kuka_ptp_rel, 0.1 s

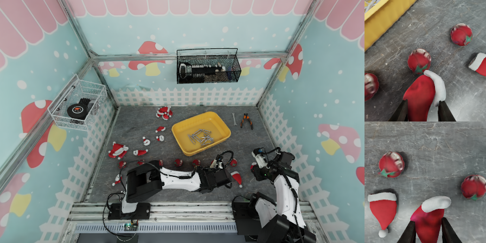R joints -30 48 27 -48 -19 -41, 181 -352 83, 46 8 -88, 23 -97 3, 30. L joints -79 112 71 -17 -30 -40, 176 -126 74, 58 -33 -74, -48 -88 2, 34. Camera -121 42 884, 63 0 -78, -1 -100 0

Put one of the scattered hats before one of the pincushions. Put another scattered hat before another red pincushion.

R: PTP_REL {A1 -5.35, A2 2.90, A3 0.53, A4 0.02, A5 -1.27, A6 -5.21}
R: GRIP(25.9)
L: PTP_REL {A1 -0.94, A2 2.33, A3 1.11, A4 0.40, A5 -0.55, A6 -1.37}
L: GRIP(30.3)
